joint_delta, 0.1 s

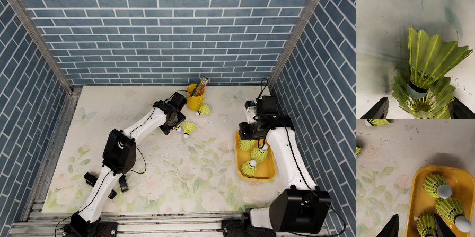R joints -4 81 73 -58 -4 -7, 329 -317 187, 42 4 -91, 7 -100 -1, 43. L joints -37 146 132 -55 -8 -74, 475 -19 38, 36 -10 -93, 57 -76 30, 75. Camera -107 -22 926, 57 -2 -82, -2 -100 1

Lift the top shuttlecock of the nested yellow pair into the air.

R538432403593474500501 L506514513518500501499
